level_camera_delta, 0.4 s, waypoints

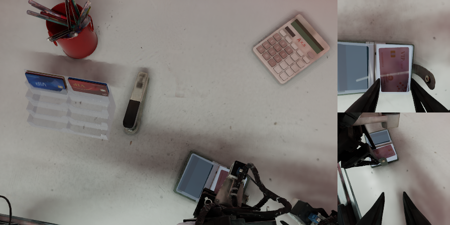R 247 752 -45, -50 75 44, 66 1 75, 37. L 113 795 -13, 18 93 30, 93 -6 -37, 56. Camera 817, -1 97 24, 100 1 0

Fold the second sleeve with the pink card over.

R500500500499500500501 L494487500485501466490
